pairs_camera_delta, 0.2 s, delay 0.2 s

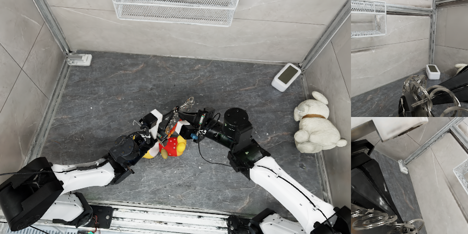R 18 -9 727, -83 -41 38, 28 -90 -34, 2. L -15 -7 754, 68 -70 21, 73 63 -27, 2. Camera 924, 1 -46 -89

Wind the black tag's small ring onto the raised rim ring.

R: position x=+2 y=+0 z=+2 rotation rx=-0.7 ry=+0.8 rz=+0.9 grip=-2 | L: position x=-2 y=-1 z=-1 rotation rx=+0.2 ry=+0.0 rz=-0.6 grip=-2
